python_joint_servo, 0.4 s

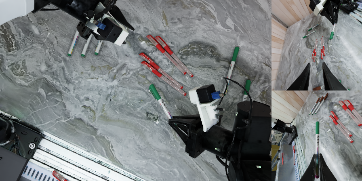R joints 23 76 31 -14 -46 -3, 201 -87 92, 4 81 -59, 64 -47 -60, 9. L joints -12 99 72 -43 51 92, 330 101 160, 3 -80 -60, -91 22 -35, 29. Camera 145 -10 746, 13 6 -99, 41 -91 0
right.servo_j([0.406, 1.326, 0.542, -0.241, -0.807, -0.051])
right.gripper.move(0.009)
left.servo_j([-0.208, 1.732, 1.248, -0.755, 0.890, 1.606])
left.gripper.move(0.029)

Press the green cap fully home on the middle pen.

right.servo_j([0.364, 1.230, 0.509, -0.282, -0.642, -0.003])
right.gripper.move(0.000)
left.servo_j([-0.122, 1.831, 1.419, -0.873, 0.883, 1.559])
left.gripper.move(0.030)
